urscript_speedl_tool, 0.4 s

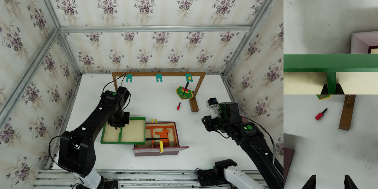R 334 711 385, -13 78 62, 98 0 20, 38. L -111 751 371, 5 100 0, 100 -5 -3, 8. Camera 891, 0 79 61, 100 0 0

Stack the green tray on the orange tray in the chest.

speedl(in_tool([0.000, 0.000, 0.000, 0.00, 0.00, 0.00]), a=5) # right
rq_move(154) # right
speedl(in_tool([-0.003, 0.118, -0.003, 0.04, 0.00, -0.01]), a=5) # left
rq_move(255) # left
